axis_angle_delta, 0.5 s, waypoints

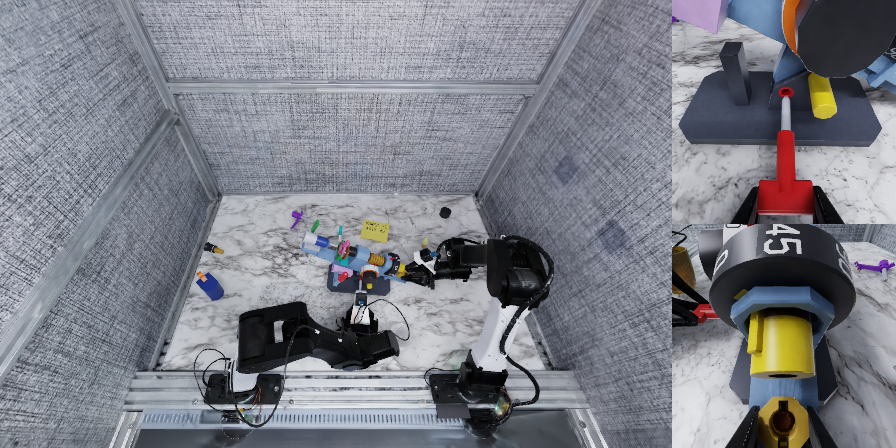R 324 -172 61, 7 96 -28, 100 -7 0, 28. L 214 -18 46, 91 -8 -41, -7 -100 3, 33. Camera -132 55 878, 63 0 -78, 0 -100 0

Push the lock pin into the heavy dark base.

right rotation: -0.94 0.20 -0.29 0.7; gripper: 1.4
left position: 0.4 -0.1 0.0; rotation: 0.65 0.46 0.61 0.5; gripper: 1.9
